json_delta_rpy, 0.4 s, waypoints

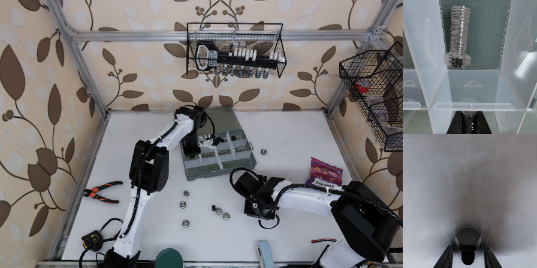R 211 -134 17, 19 -5 -98, -20 -98 1, 32. L 445 114 48, 3 2 -100, -98 -20 -3, 15. Camera -132 54 889, 63 2 -77, 1 -100 -1

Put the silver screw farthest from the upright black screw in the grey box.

{"right": {"position": {"x": 0.5, "y": 1.2, "z": 0.0}, "rotation": {"roll": 0.0, "pitch": 0.0, "yaw": 0.1}, "grip": 0.00}, "left": {"position": {"x": 0.0, "y": -1.6, "z": 1.5}, "grip": 0.32}}
